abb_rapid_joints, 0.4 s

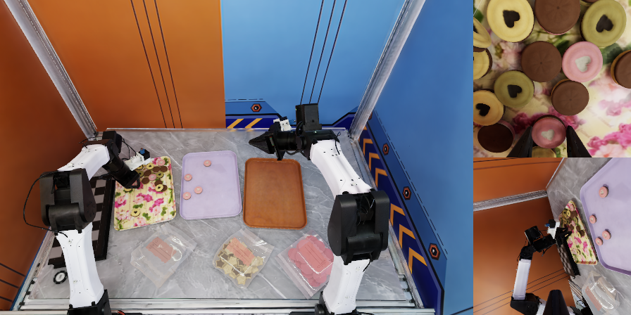R joints 7 108 95 -31 -56 58, 457 -114 258, 32 87 -38, -23 -32 -92, 0. L joints 6 130 103 -55 10 45, 471 329 20, 16 -15 -98, -64 -77 2, 31. Camera -128 -62 881, 64 0 -77, 0 -100 -1
T_ROB_R: MoveAbsJ [6.6,108.1,95.2,-31.1,-55.8,58.3], vmax, fine, tool0;
T_ROB_R: g_MoveTo 0.0;
T_ROB_L: MoveAbsJ [6.3,130.5,103.1,-54.9,10.1,45.3], vmax, fine, tool0;
T_ROB_L: g_MoveTo 31.4;

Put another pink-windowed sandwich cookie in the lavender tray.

T_ROB_L: MoveAbsJ [6.4,130.2,103.2,-54.8,10.1,45.4], vmax, fine, tool0;
T_ROB_L: g_MoveTo 27.0;
